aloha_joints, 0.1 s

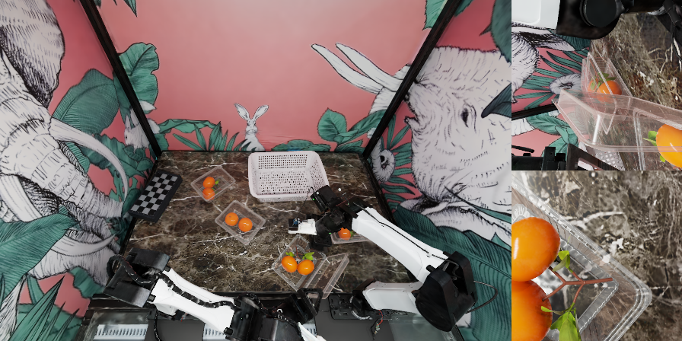R joints 30 75 56 -59 -16 -55, 193 -135 130, 2 35 -94, 100 -6 0, 80. L joints -105 85 46 9 -43 72, -4 -104 187, 47 -80 -37, -16 34 -93, 79. Camera -122 61 882, 64 -1 -77, 0 -100 1
[-1.841, 1.476, 0.807, 0.151, -0.758, 1.252, 0.84, 0.527, 1.308, 0.979, -1.038, -0.287, -0.967, 0.85]

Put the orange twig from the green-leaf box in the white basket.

[-1.844, 1.457, 0.787, 0.161, -0.783, 1.237, 0.85, 0.710, 1.284, 0.923, -0.954, -0.155, -0.582, 0.84]
